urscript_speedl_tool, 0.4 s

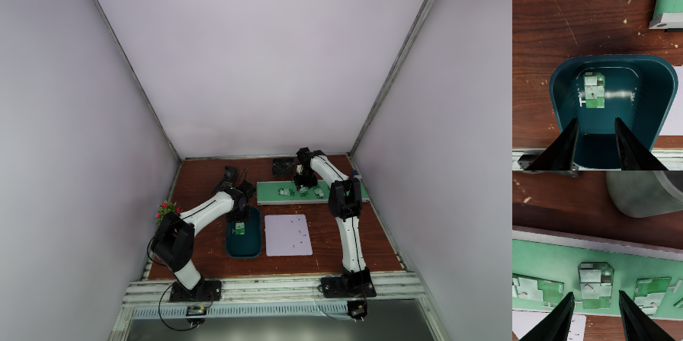R 230 844 570, 0 100 1, 99 0 16, 55. L -105 806 373, -3 100 9, 100 3 1, 47. Camera 898, -3 77 64, 100 3 0

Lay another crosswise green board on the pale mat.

speedl(in_tool([-0.001, 0.000, 0.007, 0.00, 0.00, 0.00]), a=5) # right
rq_move(88) # right
speedl(in_tool([0.002, 0.001, -0.003, 0.01, 0.01, 0.00]), a=5) # left
rq_move(114) # left
